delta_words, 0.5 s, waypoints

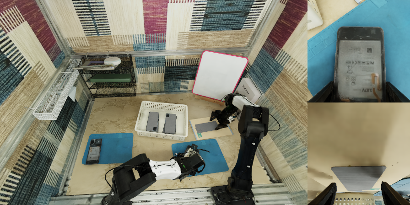R 398 850 524, -39 91 -10, 19 -2 -98, 74. L 178 850 278, 31 82 49, 84 0 -54, 76. Camera 879, -2 76 65, 100 2 0

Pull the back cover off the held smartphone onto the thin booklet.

R left 11 up 64 near 11 tipaway 3 ccw 7 tipright 11 open 19 L right 1 down 6 tipaway 0 open 15
